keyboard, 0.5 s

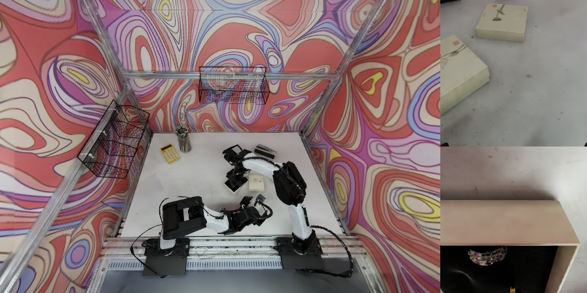R 81 865 406, -15 98 -16, 69 -1 -72, 2. L 197 832 286, 65 47 60, 67 1 -74, 91. Camera 907, 0 78 63, 100 0 0

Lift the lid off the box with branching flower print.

R> r3 z17
